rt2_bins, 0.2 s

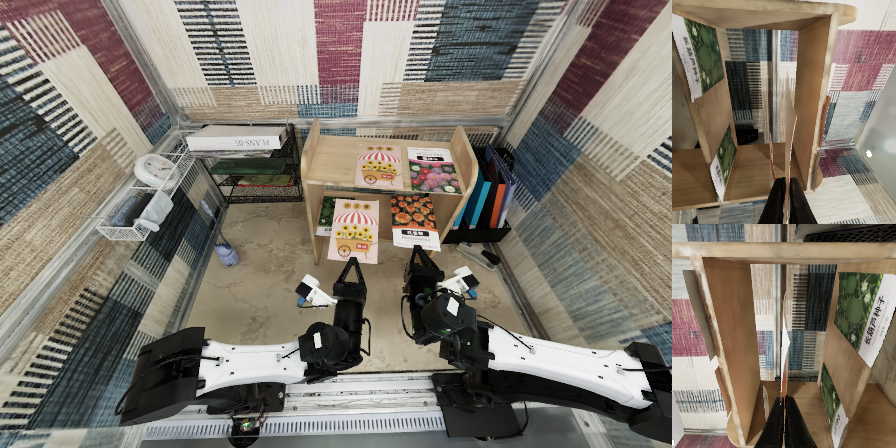R 251 -139 327, 99 -14 2, 1 -2 -100, 2. L 219 18 332, 98 -15 15, -15 4 99, 2. Camera -41 58 799, 63 -1 -78, -3 -100 -1

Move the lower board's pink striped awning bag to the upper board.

0 134 135 121 128 128 127 255 113 136 144 126 124 127 255
